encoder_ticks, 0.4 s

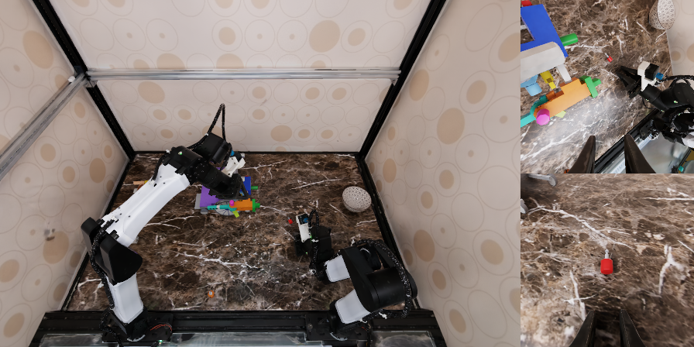R joints 14 89 11 44 -5 -3, 307 -212 18, 77 29 -57, 35 -94 -1, 23. L joints -36 109 115 -70 24 -23, 320 -6 256, 9 -57 -82, -34 -79 51, 27. Camera -109 -58 888, 64 -1 -77, 0 -100 1
2212,3065,2168,2547,1988,2010,23,1637,3291,3352,1256,2324,1788,27

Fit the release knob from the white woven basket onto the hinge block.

2209,3066,2175,2597,1982,2004,22,1637,3291,3352,1256,2324,1788,27
